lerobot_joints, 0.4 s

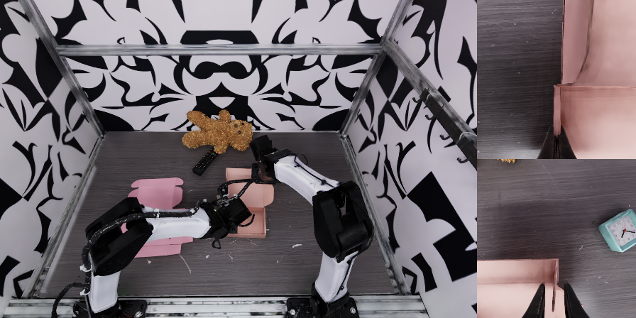R joints 24 105 79 -39 12 24, 413 -163 116, 45 -3 -89, -5 -100 1, 20. L joints -59 114 70 -24 -27 -50, 286 -14 34, 54 -2 -84, -5 -100 -1, 4. Camera -120 -52 878, 63 -2 -78, -1 -100 1
{"right_j1.pos": 23.7, "right_j2.pos": 104.9, "right_j3.pos": 78.8, "right_j4.pos": -39.2, "right_j5.pos": 12.0, "right_j6.pos": 24.1, "right_grip.pos": 21, "left_j1.pos": -58.9, "left_j2.pos": 113.6, "left_j3.pos": 69.6, "left_j4.pos": -24.4, "left_j5.pos": -27.0, "left_j6.pos": -50.2, "left_grip.pos": 5}

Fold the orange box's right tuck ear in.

{"right_j1.pos": 23.7, "right_j2.pos": 105.0, "right_j3.pos": 79.3, "right_j4.pos": -39.9, "right_j5.pos": 12.4, "right_j6.pos": 24.4, "right_grip.pos": 0, "left_j1.pos": -58.7, "left_j2.pos": 114.0, "left_j3.pos": 70.2, "left_j4.pos": -25.8, "left_j5.pos": -26.3, "left_j6.pos": -50.2, "left_grip.pos": 0}
